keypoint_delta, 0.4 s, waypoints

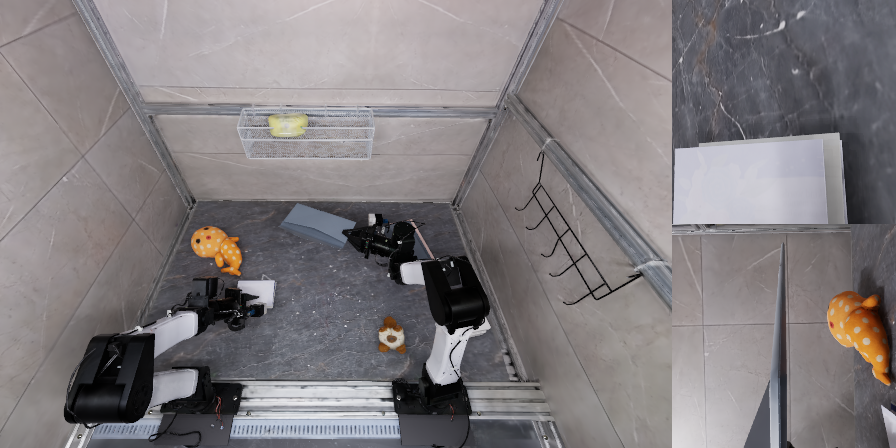R 41 703 561, -91 1 40, 0 100 -3, 5. L -250 856 402, 57 67 48, 0 59 -81, 24. Camera 894, 1 76 65, 100 -1 0

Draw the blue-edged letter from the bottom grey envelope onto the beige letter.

R500500500500505500500496500 L501475476502503495502498502
